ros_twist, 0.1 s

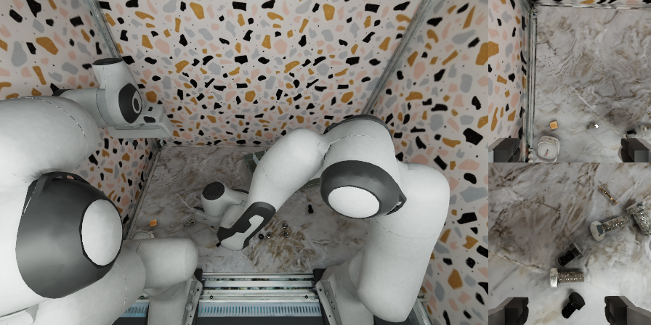R 200 152 86, 0 0 -100, -30 -95 0, 60. L 390 406 383, -1 0 -100, 3 -100 0, 78. Camera -131 68 894, 65 -1 -76, 0 -100 1

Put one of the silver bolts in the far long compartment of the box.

right_twist: {linear: {x: 0.010, y: 0.009, z: -0.130}, angular: {x: 0.03, y: -0.02, z: -0.07}}
right_gripper: {position: 0.061}
left_twist: {linear: {x: 0.000, y: 0.000, z: 0.000}, angular: {x: 0.00, y: 0.00, z: 0.00}}
left_gripper: {position: 0.078}
